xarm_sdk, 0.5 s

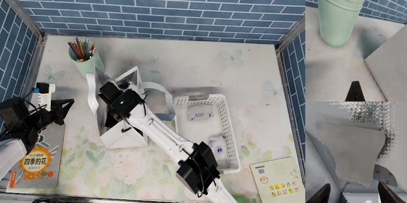R 314 118 53, -6 20 -98, -9 -98 -20, 74. L 381 315 104, 72 -50 -48, -35 -86 37, 0. Camera 147 -1 796, 34 1 -94, 6 -100 1
right.set_servo_cartesian([314.3, 117.9, 53.5, -168.5, 4.3, -4.2])
right.set_gripper_position(681)
left.set_servo_cartesian([380.9, 315.2, 103.6, 141.8, -52.7, 10.2])
left.set_gripper_position(0)

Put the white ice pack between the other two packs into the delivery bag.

right.set_servo_cartesian([316.7, 124.6, 100.2, -162.5, 7.0, -10.3])
right.set_gripper_position(692)
left.set_servo_cartesian([380.8, 315.1, 103.5, 141.8, -52.6, 10.2])
